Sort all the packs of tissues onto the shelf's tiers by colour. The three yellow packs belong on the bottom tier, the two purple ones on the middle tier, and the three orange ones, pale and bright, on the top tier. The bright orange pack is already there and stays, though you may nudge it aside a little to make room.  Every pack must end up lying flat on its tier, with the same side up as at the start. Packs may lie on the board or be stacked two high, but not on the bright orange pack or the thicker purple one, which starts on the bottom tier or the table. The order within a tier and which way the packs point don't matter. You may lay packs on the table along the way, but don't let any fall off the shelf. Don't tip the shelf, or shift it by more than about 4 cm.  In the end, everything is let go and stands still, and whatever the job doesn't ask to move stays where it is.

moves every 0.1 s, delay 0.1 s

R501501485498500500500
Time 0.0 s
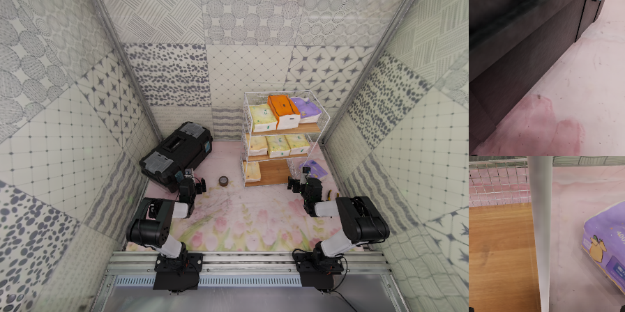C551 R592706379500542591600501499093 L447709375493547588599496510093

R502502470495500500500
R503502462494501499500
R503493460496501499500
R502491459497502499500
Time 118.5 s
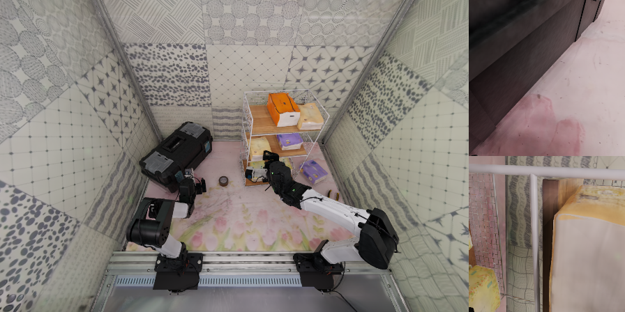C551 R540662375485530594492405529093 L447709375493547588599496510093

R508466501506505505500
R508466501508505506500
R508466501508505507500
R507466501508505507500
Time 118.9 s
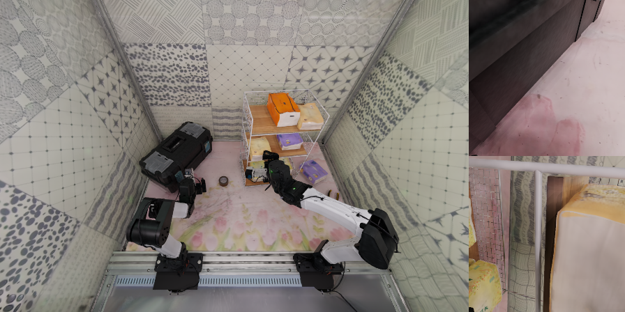C551 R540661375486532594490405531093 L447709375493547588599496510093

R507466502508505507500
R507467502508505507500
R505469503508504507500
R504470504508503507500
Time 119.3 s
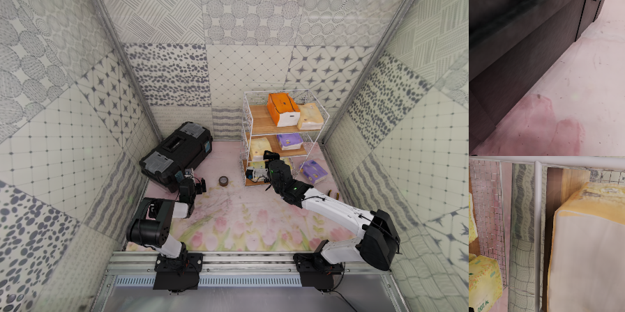C551 R542661374488533594489406532093 L447709375493547588599496510093

R501472504508502507500
R499474504508501507500
R498478504507501506500
R498483504506500505500
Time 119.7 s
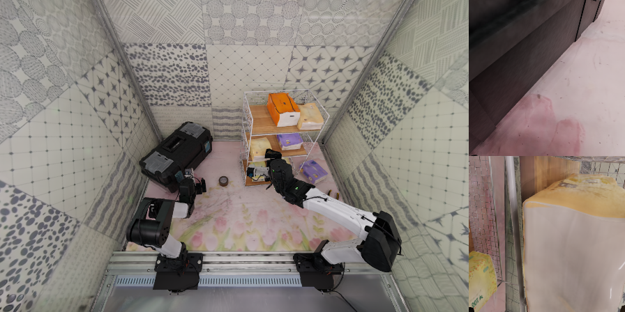C551 R543657374490530595492405529093 L447709375493547588599496510093

R498489503504500504500
R499495501
hold
hold
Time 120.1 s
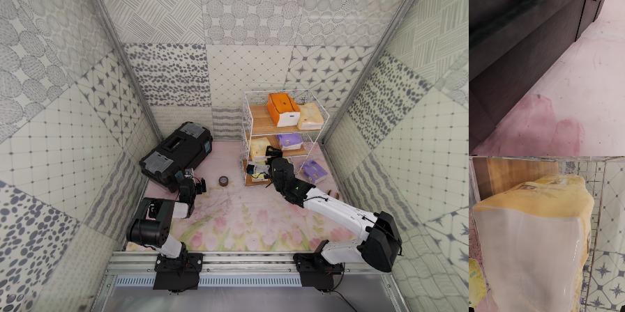C551 R542653375489525596496403525093 L447709375493547588599496510093

hold
R499503500
R499503500
R499503500
R500503500
R499503500
R499503500
R499503500
R503502485500503502500
R507500471501506505500
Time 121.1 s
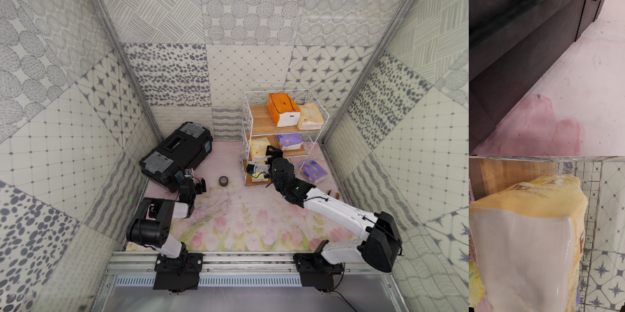C551 R542653375489525596497403524093 L447709375493547588599496510093

R510500464501507506500
R508501467502510511500
R505504475503513516500
R500511479504514517500
